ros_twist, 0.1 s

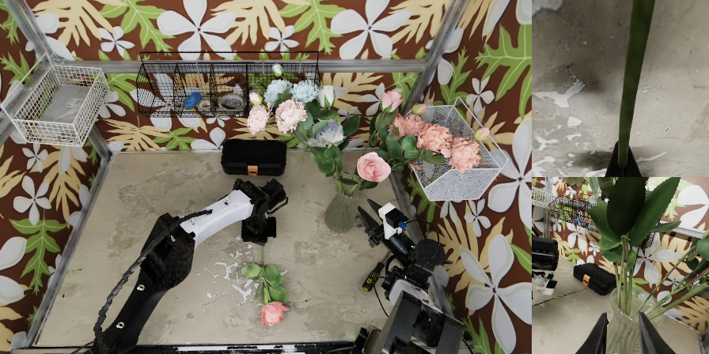R 315 -326 245, 86 51 9, 47 -84 27, 30. L 322 -55 39, -7 -13 -99, 0 -99 13, 1. Camera -97 -56 899, 62 -1 -78, -2 -100 0

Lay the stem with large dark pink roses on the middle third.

right_twist: {linear: {x: 0.003, y: -0.009, z: 0.001}, angular: {x: 0.00, y: 0.00, z: 0.00}}
right_gripper: {position: 0.030}
left_twist: {linear: {x: -0.005, y: 0.002, z: -0.007}, angular: {x: 0.00, y: 0.00, z: 0.00}}
left_gripper: {position: 0.000}
